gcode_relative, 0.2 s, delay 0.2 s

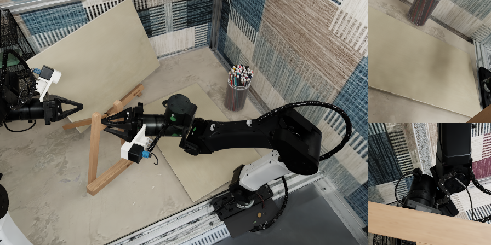R 226 16 317, 32 93 17, 15 -23 96, 18. L 360 81 268, -5 -94 -33, -86 -12 49, 0. Camera -209 -4 863, 54 -24 -81, -40 -92 0

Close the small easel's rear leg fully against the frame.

T1 G91 G1 X0.0 Y-0.8 Z1.8 A0.1 B-0.3 C-0.2 S4.8
T2 G91 G1 X-3.8 Y-0.2 Z-5.5 A0.2 B-0.1 C0.1 S0.0
